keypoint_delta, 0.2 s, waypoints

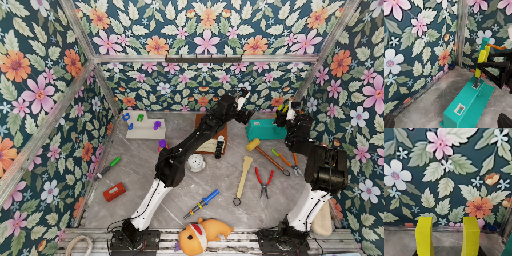R 476 689 680, -4 12 99, 100 1 4, 43. L 254 609 637, 76 21 62, 63 0 -78, 93. Camera 889, 0 77 64, 100 1 0

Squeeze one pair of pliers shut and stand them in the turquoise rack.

R499518499543499502458499498 L500500500500500500500501500
